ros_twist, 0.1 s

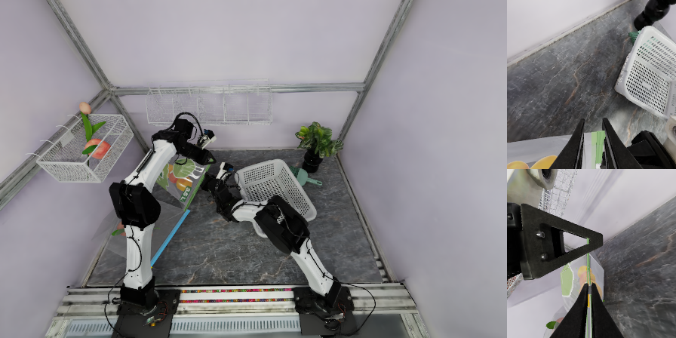R 453 141 145, 86 50 -13, 20 -55 -81, 7. L 516 126 171, 29 -53 -80, -66 -71 24, 21. Camera -52 -61 791, 64 -1 -77, -2 -100 0

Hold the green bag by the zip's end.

right_twist: {linear: {x: -0.094, y: 0.069, z: -0.069}, angular: {x: 0.16, y: 0.38, z: -0.03}}
right_gripper: {position: 0.002}
left_twist: {linear: {x: 0.028, y: -0.010, z: -0.045}, angular: {x: -0.11, y: -0.03, z: -0.01}}
left_gripper: {position: 0.017}
